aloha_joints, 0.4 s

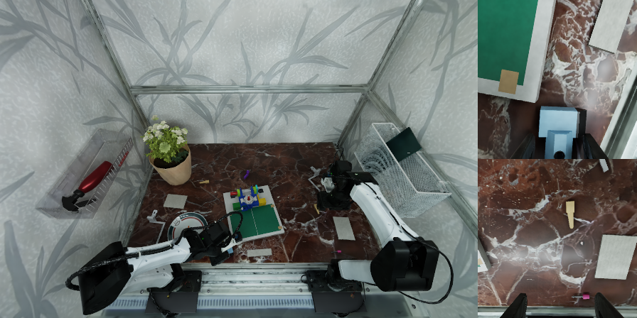R joints 1 76 64 -70 0 0, 244 -303 153, 13 0 -99, 0 -100 0, 59. L joints -55 63 20 -23 4 11, 108 117 21, 15 -38 -91, -93 -38 1, 43. Camera -125 54 902, 64 0 -77, 0 -100 -1
[-0.962, 1.101, 0.352, -0.402, 0.065, 0.192, 0.45, 0.012, 1.331, 1.116, -1.219, 0.002, 0.001, 0.64]

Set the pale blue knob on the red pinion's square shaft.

[-0.965, 1.109, 0.340, -0.386, 0.054, 0.184, 0.45, 0.012, 1.331, 1.116, -1.219, 0.002, 0.001, 0.64]
